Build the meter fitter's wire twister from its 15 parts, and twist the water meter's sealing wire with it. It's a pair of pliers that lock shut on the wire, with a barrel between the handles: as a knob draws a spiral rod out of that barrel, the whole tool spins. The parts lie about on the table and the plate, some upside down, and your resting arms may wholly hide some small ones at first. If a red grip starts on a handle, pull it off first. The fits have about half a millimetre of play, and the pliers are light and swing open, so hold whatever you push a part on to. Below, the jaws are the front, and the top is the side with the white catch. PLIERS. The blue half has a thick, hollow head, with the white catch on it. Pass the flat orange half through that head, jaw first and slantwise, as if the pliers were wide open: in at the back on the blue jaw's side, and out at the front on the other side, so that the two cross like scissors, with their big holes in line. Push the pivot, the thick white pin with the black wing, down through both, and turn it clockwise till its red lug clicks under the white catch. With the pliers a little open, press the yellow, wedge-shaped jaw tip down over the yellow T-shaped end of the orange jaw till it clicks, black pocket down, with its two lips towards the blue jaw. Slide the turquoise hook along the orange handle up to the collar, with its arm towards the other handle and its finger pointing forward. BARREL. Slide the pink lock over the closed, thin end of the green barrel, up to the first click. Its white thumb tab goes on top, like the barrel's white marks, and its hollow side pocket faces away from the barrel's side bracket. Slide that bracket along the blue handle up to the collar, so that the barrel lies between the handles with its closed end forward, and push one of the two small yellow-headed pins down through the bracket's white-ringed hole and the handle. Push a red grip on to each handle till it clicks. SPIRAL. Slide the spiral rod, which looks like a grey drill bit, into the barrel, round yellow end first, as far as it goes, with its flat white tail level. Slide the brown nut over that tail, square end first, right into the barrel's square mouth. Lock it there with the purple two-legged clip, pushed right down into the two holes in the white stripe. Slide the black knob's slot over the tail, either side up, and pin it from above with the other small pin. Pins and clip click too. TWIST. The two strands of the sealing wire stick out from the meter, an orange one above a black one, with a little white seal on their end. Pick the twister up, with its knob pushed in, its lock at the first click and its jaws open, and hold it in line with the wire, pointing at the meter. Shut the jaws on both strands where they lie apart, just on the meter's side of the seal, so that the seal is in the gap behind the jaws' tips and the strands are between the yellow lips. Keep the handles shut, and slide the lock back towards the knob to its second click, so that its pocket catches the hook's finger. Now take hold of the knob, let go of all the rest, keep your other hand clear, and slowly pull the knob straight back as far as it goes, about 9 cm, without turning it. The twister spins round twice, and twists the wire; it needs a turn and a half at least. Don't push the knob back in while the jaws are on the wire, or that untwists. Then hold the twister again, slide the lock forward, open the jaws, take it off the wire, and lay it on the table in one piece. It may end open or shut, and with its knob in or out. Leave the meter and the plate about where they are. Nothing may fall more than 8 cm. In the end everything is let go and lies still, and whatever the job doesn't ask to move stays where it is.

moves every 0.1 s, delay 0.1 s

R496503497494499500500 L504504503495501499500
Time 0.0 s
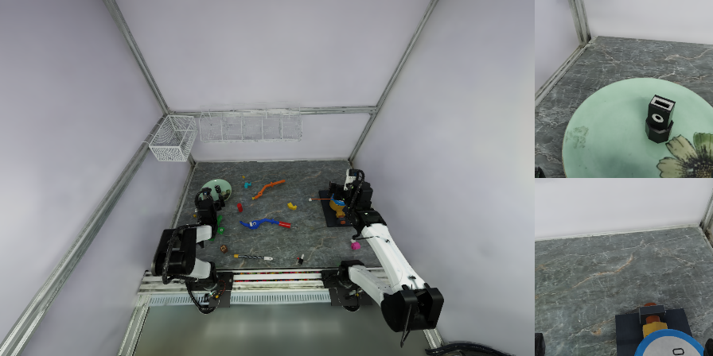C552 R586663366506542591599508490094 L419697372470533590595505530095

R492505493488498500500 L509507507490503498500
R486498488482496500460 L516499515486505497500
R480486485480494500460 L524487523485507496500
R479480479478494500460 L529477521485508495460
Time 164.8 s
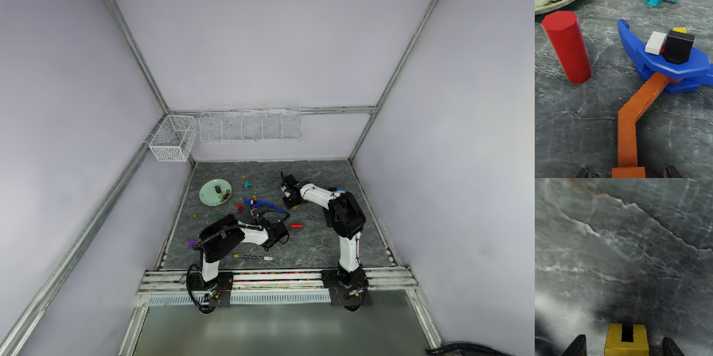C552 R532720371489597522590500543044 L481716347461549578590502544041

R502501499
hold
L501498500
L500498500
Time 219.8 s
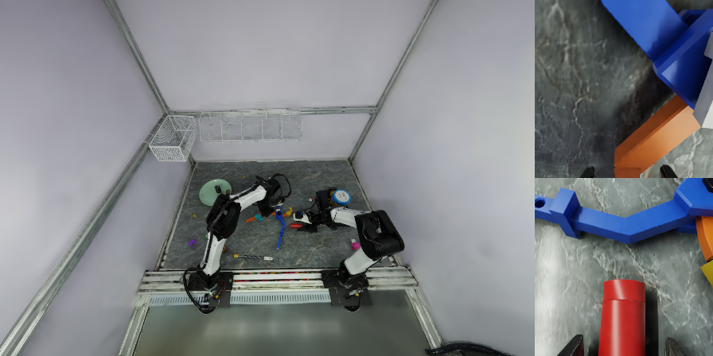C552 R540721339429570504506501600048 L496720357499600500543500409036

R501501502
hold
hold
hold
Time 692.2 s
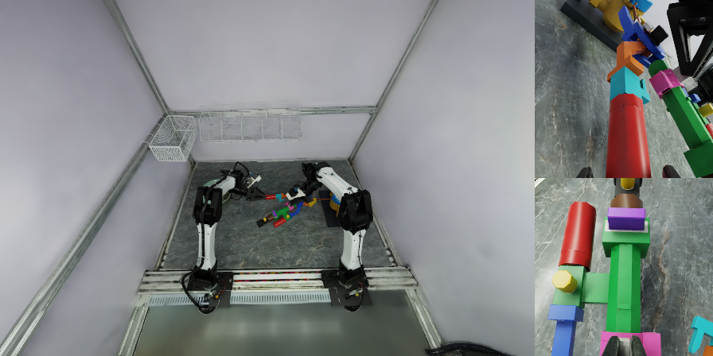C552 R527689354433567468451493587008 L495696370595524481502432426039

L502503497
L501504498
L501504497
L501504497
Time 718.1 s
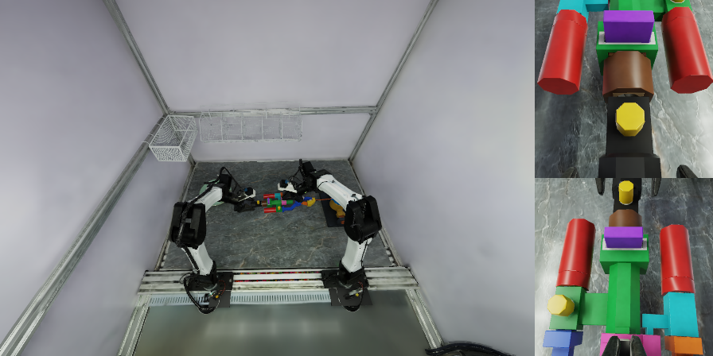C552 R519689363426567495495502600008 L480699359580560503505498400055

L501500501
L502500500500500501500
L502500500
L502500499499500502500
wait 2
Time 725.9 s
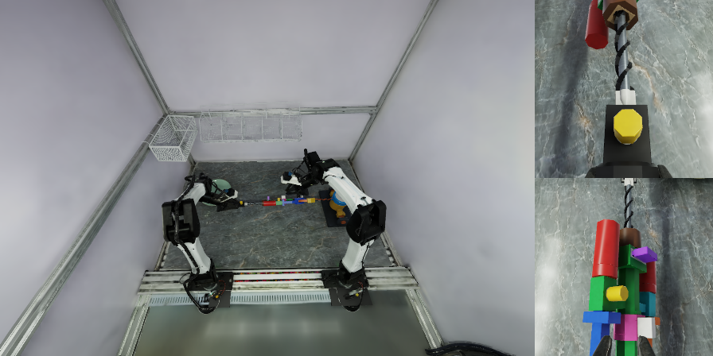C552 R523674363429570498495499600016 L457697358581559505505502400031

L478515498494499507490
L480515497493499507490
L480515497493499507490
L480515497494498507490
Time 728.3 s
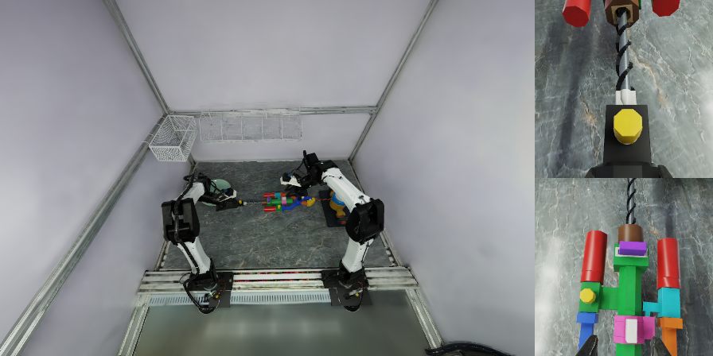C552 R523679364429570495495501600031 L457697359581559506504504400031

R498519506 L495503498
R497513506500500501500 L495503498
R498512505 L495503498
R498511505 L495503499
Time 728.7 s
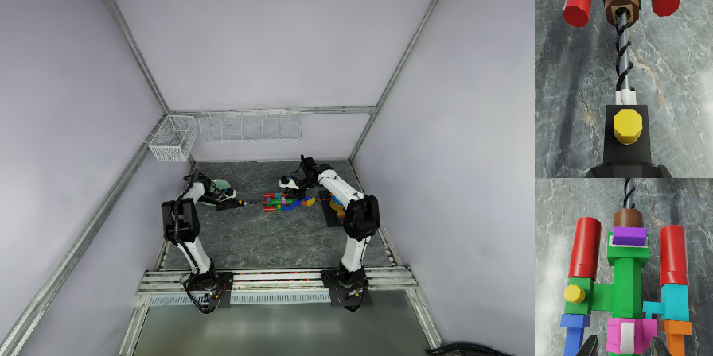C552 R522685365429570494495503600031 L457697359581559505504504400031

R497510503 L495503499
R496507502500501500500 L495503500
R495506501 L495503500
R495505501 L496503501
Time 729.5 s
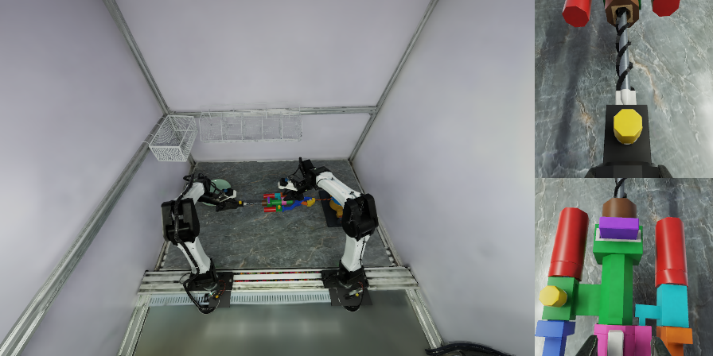C552 R520691366429570493495504600031 L457697359581559505504502400031

R498500500 L496503501
R498498500 L496503501
R498498500 L496503501
R498498500 L496503501
R498498500 L496503501
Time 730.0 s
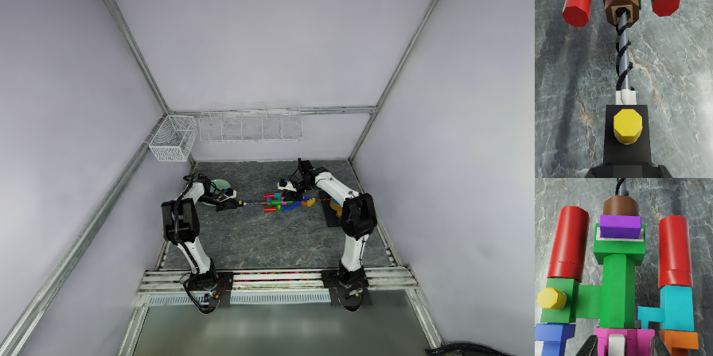C552 R520691365429570493495505600031 L457697359581559505504502400031

R499498501 L496503501
R500498501 L496503501
R501498502 L496503501
R500498502 L496503501
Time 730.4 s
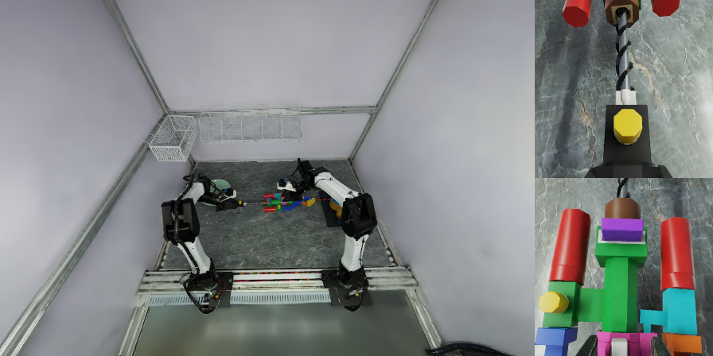C552 R520691365429570493495505600031 L457697359581559505504502400031

R500498502 L496503501
R500498502 L496503501
R501499501 L496503501
L496503501
L496503501
L496503501
R501500498499500501488 L496503501
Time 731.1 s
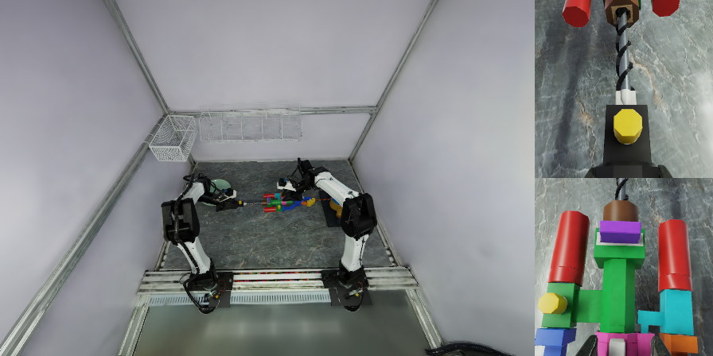C552 R519690365429570493495505600031 L457697359581559505504502400031

R502500496497500501488 L496503501
R502501497497500501493 L496503501
R502501497 L496503501
R501500497498500501479 L496503501
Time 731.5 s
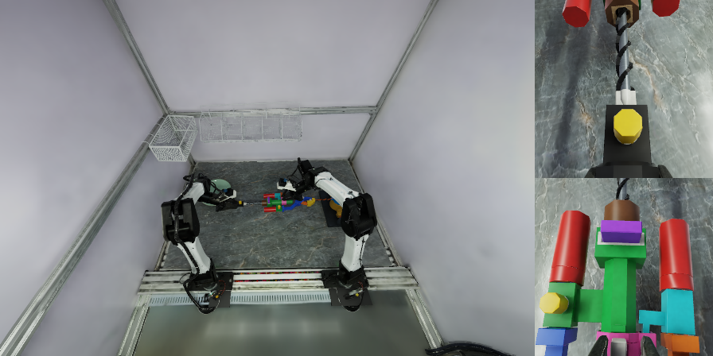C552 R520691365429570493495506600020 L457697359581559505504502400031

R500500498498499501479 L496503501
R500500498498500501492 L496503501
R500500498498500501492 L496503501
R500500498499499501492 L496503501
L496503501
R499500498 L496503502
L496503502
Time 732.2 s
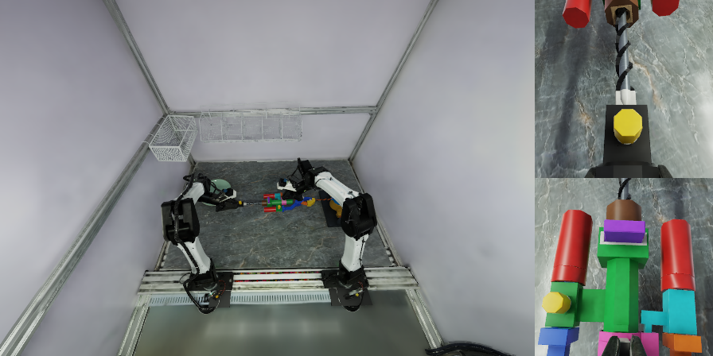C552 R520691365429570492495506600008 L457697358581559504504502400031

L496503502
L496503502
L496503502
L496503502
L496503502
L496503502
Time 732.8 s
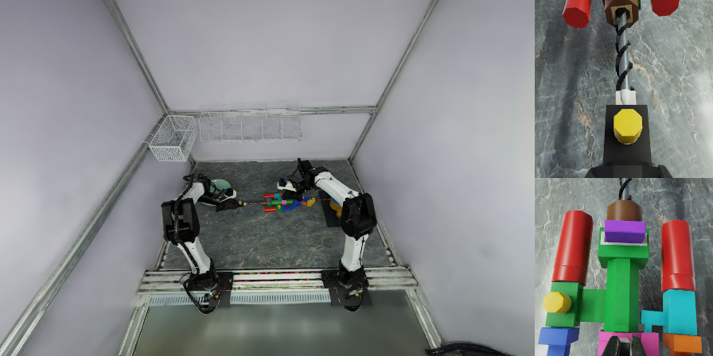C552 R520690365429570491495507600008 L457697358581559504504502400031

L496503503
L496503503
L496503503
L496503503
R504503501500501498492 L495503503501499503490
R508505502500502495492 L494504503501499503490
R510507502500502493492 L492505503501499504490
R511508502500503492492 L491506503501499505490
R513509503500503491492 L489507504501499505490
R515511503500504489492 L488507504501499506490
R517512503500504488492 L487508504501498507490
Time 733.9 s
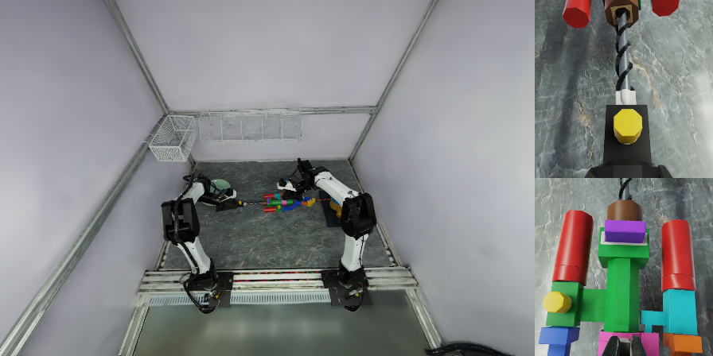C552 R520691364429570491495508600008 L457697358581559504504502400031

R519513504500504487492 L485509504501498507490
R519513504500504487492 L485509505501498507490
R519513504501504487492 L484509505502498507490
R517510503501502492492 L488507504501498506490
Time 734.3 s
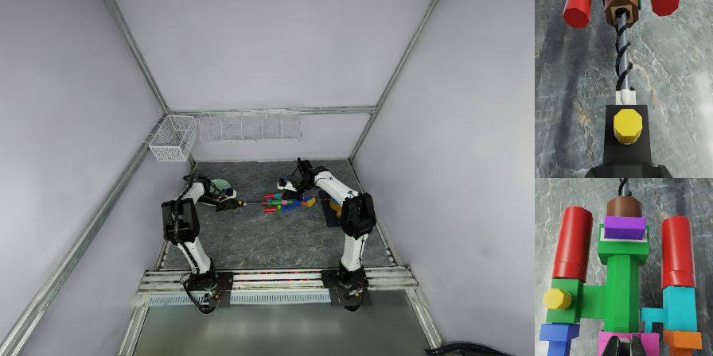C552 R520691365430571491495508600008 L457697358581559504504502400031

R515507503502501495492 L491505504501499504490
R515506503502501496492 L491505504501499504490
R516505503501502497492 L492505504501499504490
R515504502501502498492 L494504503501499503490
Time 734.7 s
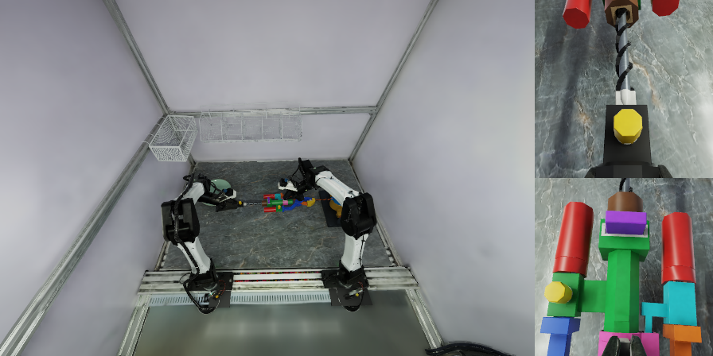C552 R522691365430571491494508600008 L457697358581559504504502400031

R510503501501501499492 L495503503501499503490
R506502500501500500492 L495503503
R503501499502500501492 L496503503
R503501499 L496503503
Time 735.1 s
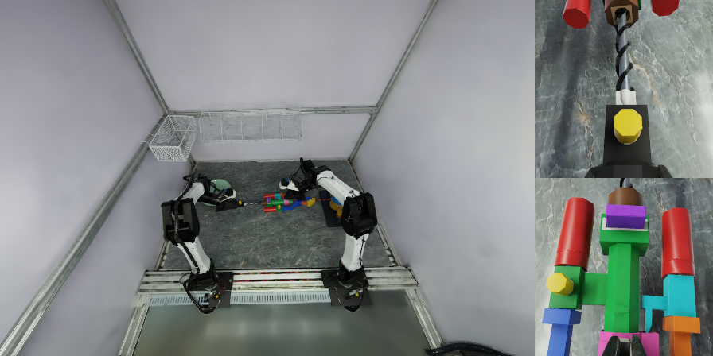C552 R523690365429570490494508600008 L457697358581559504504502400031

R503501500 L496503503
R503501500 L496503503
R503501500 L496503503
R503501500 L496503503
R503501500 L496503503
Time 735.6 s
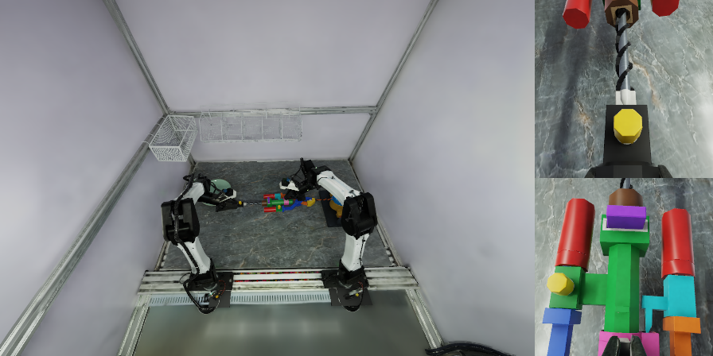C552 R523691365428569490494508599008 L457697358581559504504502400031

R503501500 L496503503
R502500500 L496503503
R502500499 L496503503
R502500500 L496503503
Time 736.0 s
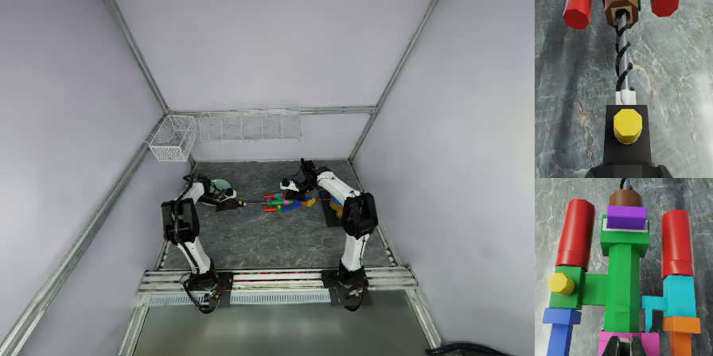C552 R523691365428568491494507600008 L457697358581559504504502400031

R502500500 L496503503
R502500500 L496503503
R502500500 L496503503
L496503503
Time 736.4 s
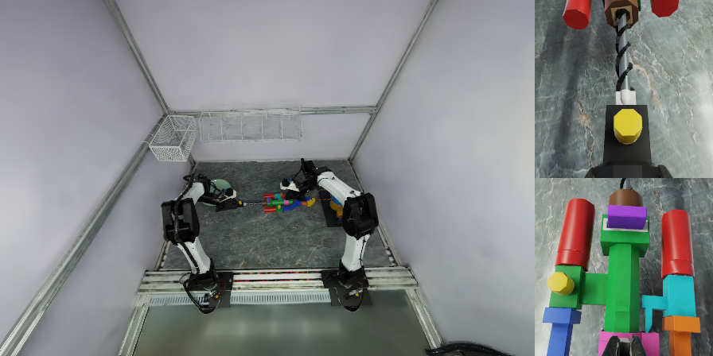C552 R523691365428569491494507600008 L457697358581559504504501400031

L496503503
L496503503
L496503503
L496503503501500502526
L496503503501500502526
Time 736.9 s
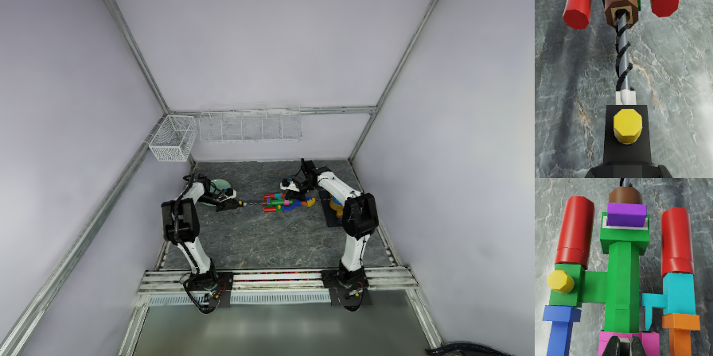C552 R523691365429570492494506600008 L457697358581558504504502400033

L496503503501500503523
R495493500500499504492 L503504501501502503500
R492490501500499506492 L506504500501503503500
R492490501500499507492 L505504500501503503500
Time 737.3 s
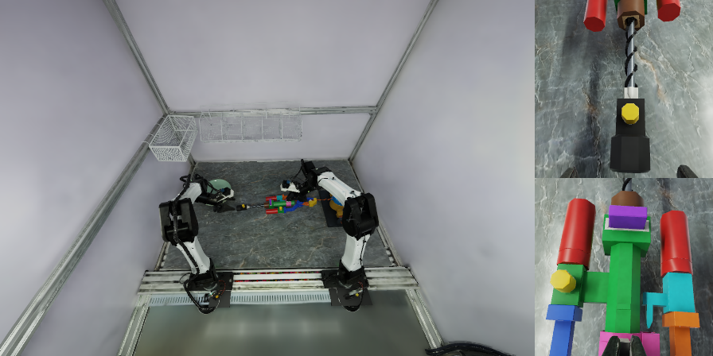C552 R526693364433574492496507600008 L454697359581558507507502400056

R493490501500499507492 L503503499500502503500
R492490501500499506492 L500503500
R492491501501499506492 L500501500
R494492501501499505492 L501499499499500500500
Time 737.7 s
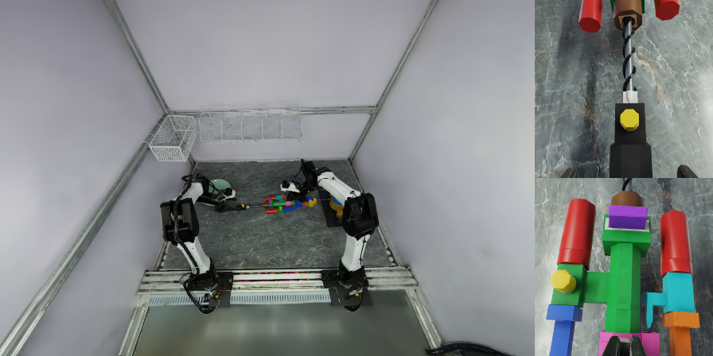C552 R525693364432573491496508600008 L455697359580560506505503400056

R496493503501500504492 L502494497
R497494502 L502489496498500498500
R498495503503500502492 L500478495497500498500
R499497503505500501492 L498468495496500498500
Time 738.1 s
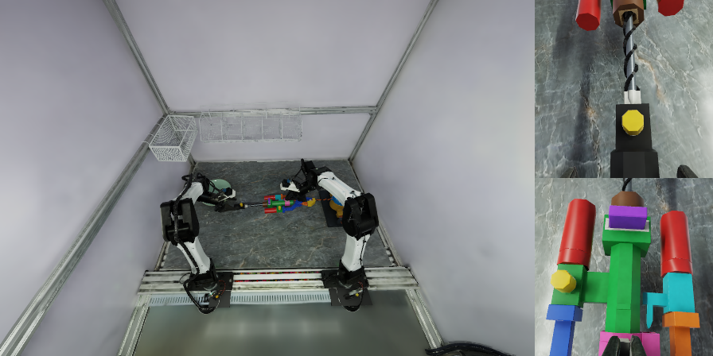C552 R524691364429570491495507600008 L455696359580560506505503400056

R501497501507501500492 L506467501496499500500
R502496498508501500492 L513471505496498502500
R504497496507501500492 L526482509495498504483
R505497496506501499492 L534491513494497505483
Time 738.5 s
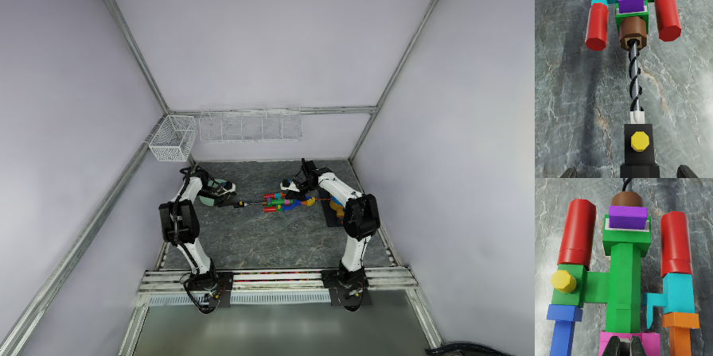C552 R524690365428569495495501600008 L459686362579561506504503400048

R504500497505501499492 L533498515495497506491
R504501497503501498492 L532503518497496506494
R504501498502501498492 L533507520497496507494
R504500498502501498492 L528510519497496506500
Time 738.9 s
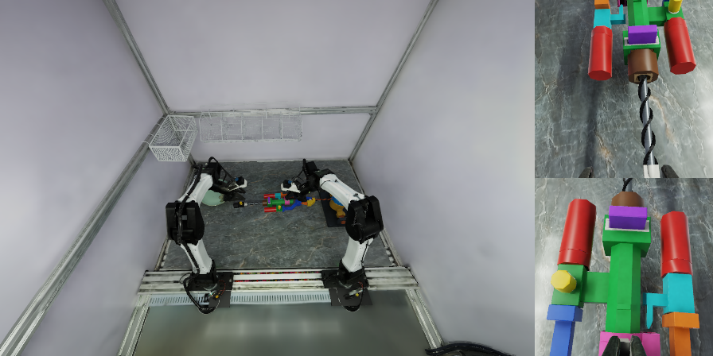C552 R524690364428569497495499600008 L471684365575566503503501400034

R504501498502501498492 L527515517497496506500
R504501498502501498492 L522519516496496505500
R504501498 L520520514497497505500
R503501500 L517517514498497504500
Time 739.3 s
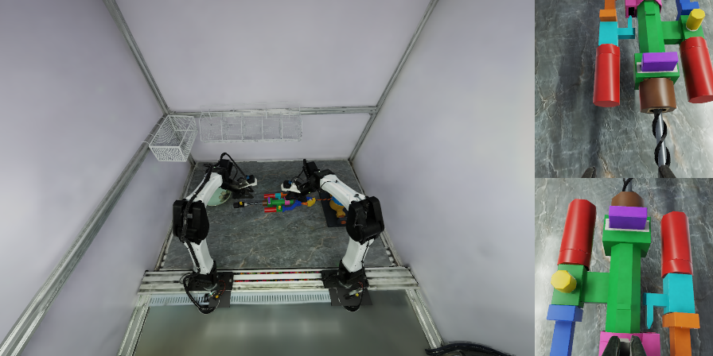C552 R524690364427569497495498600008 L481686368572570502503499400034

R503502501 L513514512498497503500
R502502501 L511512511499498502500
R502502501 L509512510
R502502501 L509512509499499502500
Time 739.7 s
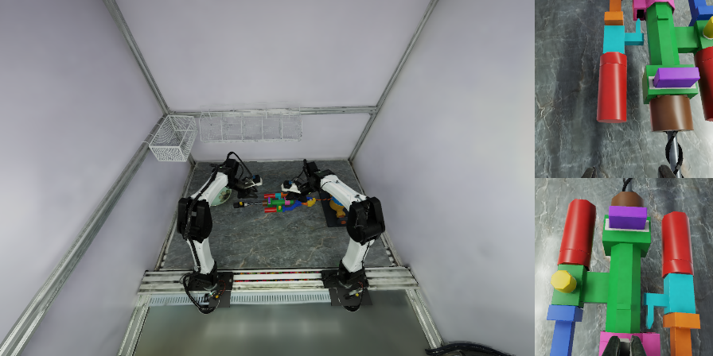C552 R524689364427569498495498600008 L485688369570571502504499400034

R502502501 L509512508
R501502501 L509511508499500502500
L508511507
L505511507
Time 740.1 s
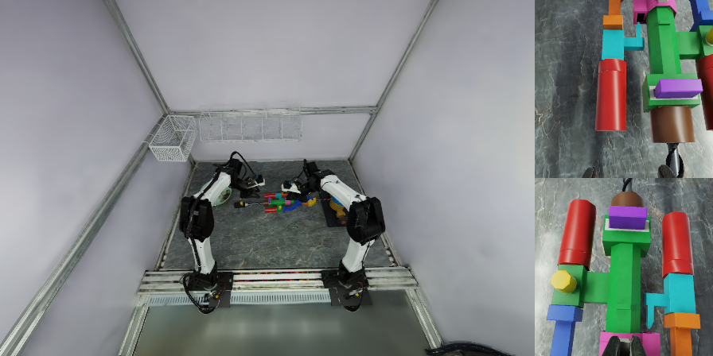C552 R525690364429570498495498600008 L488689370569572501503499400034

L503511506
L501510506
L501510506
L501510506
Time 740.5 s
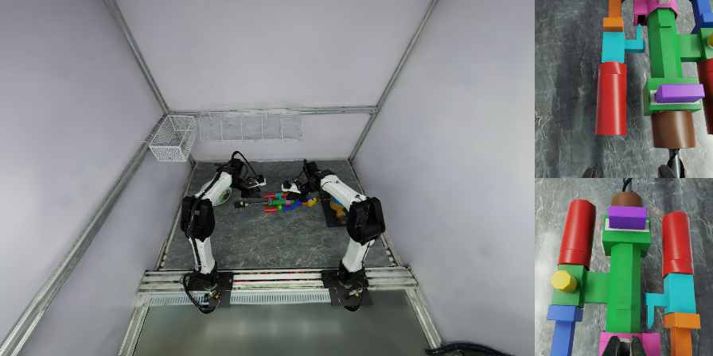C552 R525690364429570498496498600008 L488689370569573501503498400034

L501509506
L501508505
L501504503
hold
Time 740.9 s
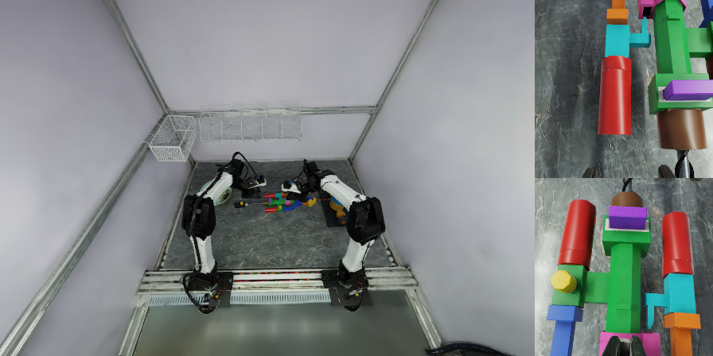C552 R525690364429570498496498600008 L488692371568573501504497400034

hold
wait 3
L503502503501500500500
L507506505502500499500
L512511507503500499500
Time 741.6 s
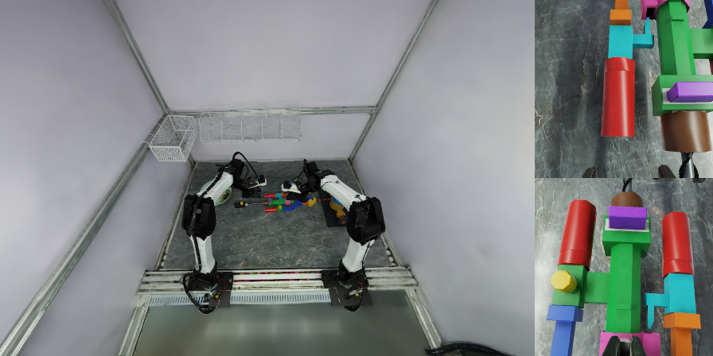C552 R525690364429570499496498600008 L489692372569573502504499400034

L514515506
L512517504
L507516501500500501500
L504517499
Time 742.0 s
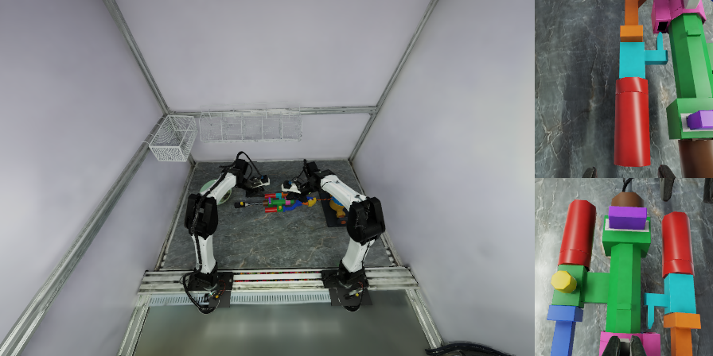C552 R525690364429570499496498600008 L494693374569572504503503400034

L503517497
L504518496
L505518496497500501500
L504518495496500501500
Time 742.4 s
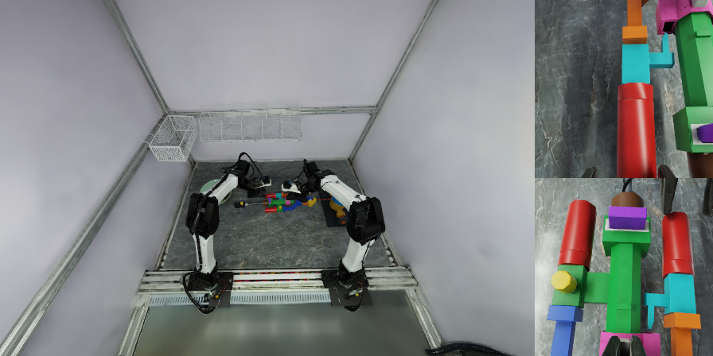C552 R525690364429570499496498600008 L496695375569572505503504400034

L503518494496500501500
L501515494497500501500
L500513495497500501500
L499512495497500501500
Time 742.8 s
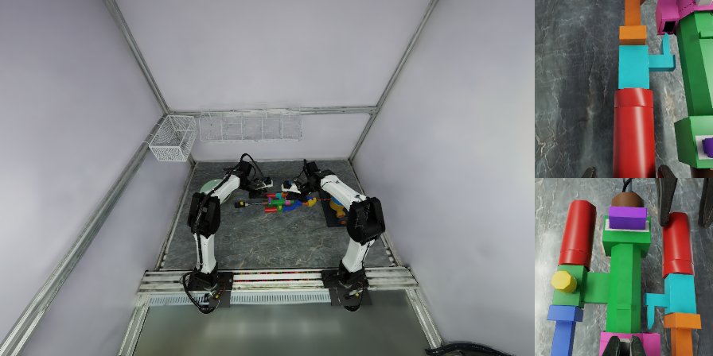C552 R525690364429570499496498600008 L497697374569572504503503400034

L498511495497499501500
L498510495
L498510495
L498507496
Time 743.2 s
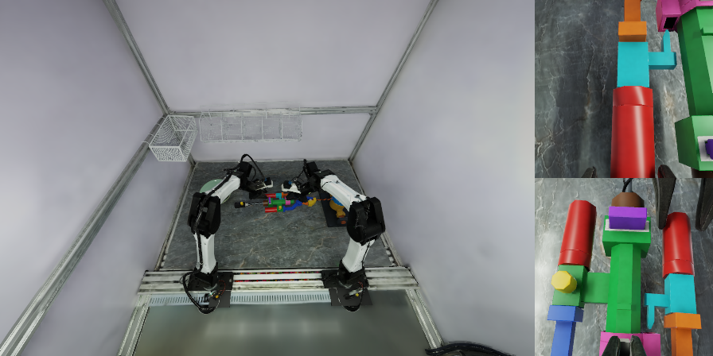C552 R525690364429570499496498600008 L497699374569573503503501400034

L499504498
L500502499
hold
hold
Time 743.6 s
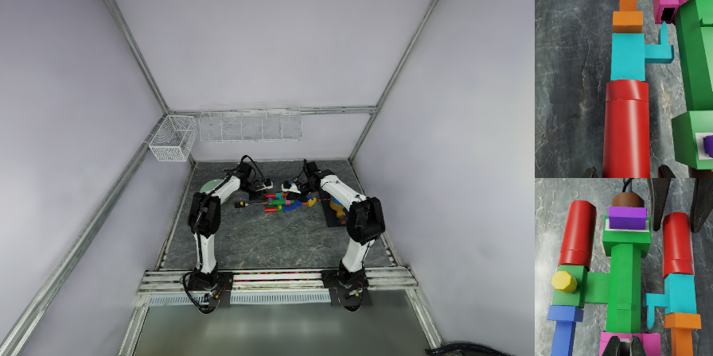C552 R525690364429570499496498600008 L496700373569573503503500400034

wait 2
L501500502
L501500505
L503500512499500500504
L505499518
L507495522
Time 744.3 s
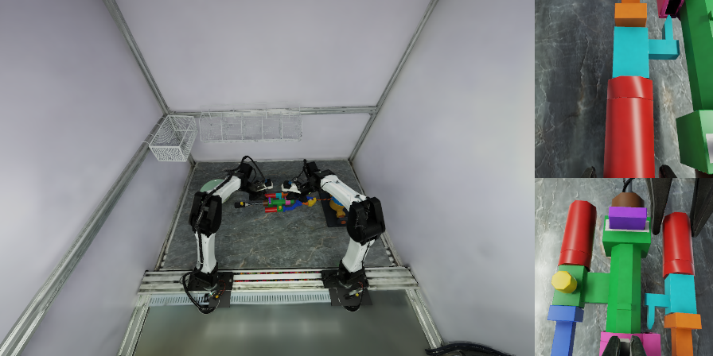C552 R525690364429570499496498600008 L497702376568573502503499400037

L507493521
L507493520
L508493519
L509494518
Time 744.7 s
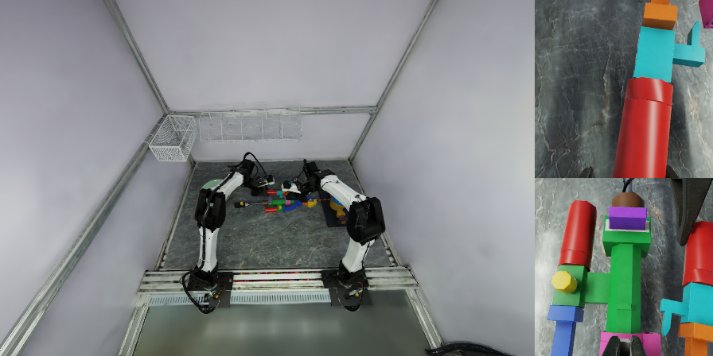C552 R525690364429570499496498600008 L499702383568573502504500400037

L509494517
L509494515
L507494512
L507494511
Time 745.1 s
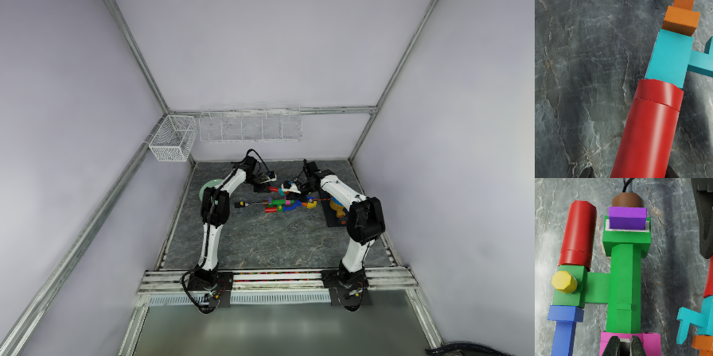C552 R525690364429570499496498600008 L502702388569573502503500400037

L507494510
L507494511
L507495510
L506495509
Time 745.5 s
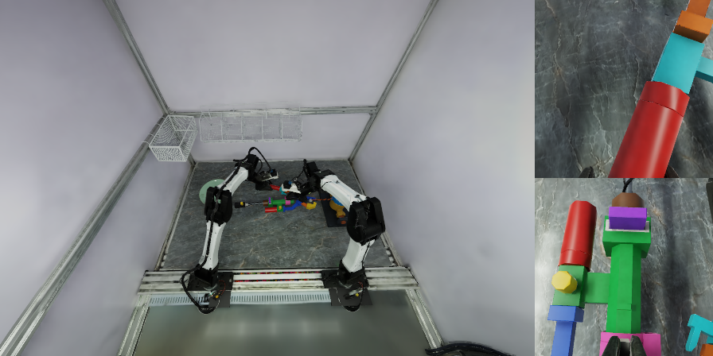C552 R525690364429570499496498600008 L505701391569573502503500400037

L505495507501500500500
L503495504
L501494503
L498492501500500500505
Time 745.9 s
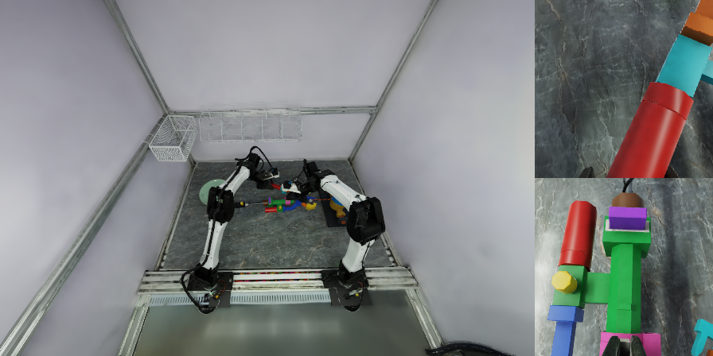C552 R525690364429570499496498600008 L506701392568573502503500400037

L496491499500501500505
L490482498
L484473498
L484467501
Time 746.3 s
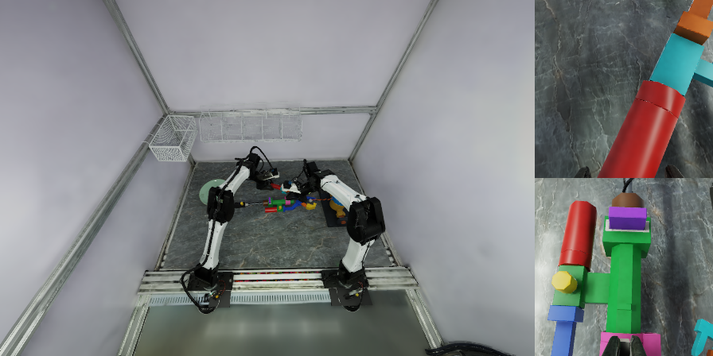C552 R525690364429570499496498600008 L505701391568574500502497400042

L485465503503500499500
L487471504503500498500
L490480501
L493484500
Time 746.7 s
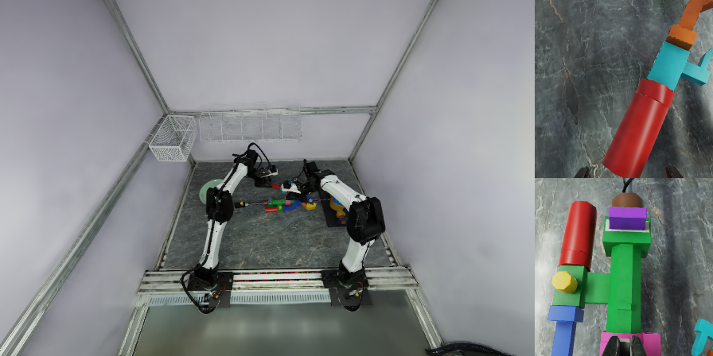C552 R525690364429570499496498600008 L503696392567574501503498400042

L495484501503501498500
L496483502503500498500
L496483502503500498500
L496483502503500498500
